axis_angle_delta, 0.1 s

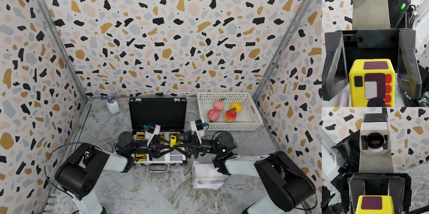R 262 -14 232, 9 99 10, 94 -5 -35, 59. L 254 7 208, -3 -100 9, -94 5 35, 25. Camera -126 47 873, 67 0 -74, 1 -100 0

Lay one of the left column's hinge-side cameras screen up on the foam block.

right position: -0.1 0.2 0.0; rotation: 0.17 -0.97 0.16 0.5; gripper: 5.6
left position: 0.0 0.0 0.0; rotation: -0.45 -0.89 0.01 0.1; gripper: 1.7
